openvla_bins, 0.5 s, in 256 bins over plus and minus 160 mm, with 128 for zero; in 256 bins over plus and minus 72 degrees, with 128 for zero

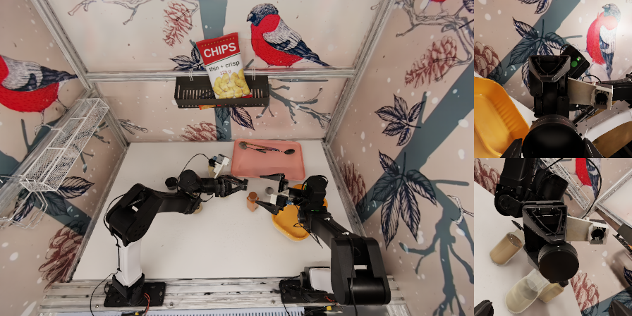R 86 114 765, -97 -18 19, 16 -98 -8, 86. L 19 99 771, 98 -3 -18, -18 6 -98, 44. Camera 883, -1 -65 -76

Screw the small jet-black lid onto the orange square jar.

128 128 128 128 128 128 255 128 128 128 128 128 128 83
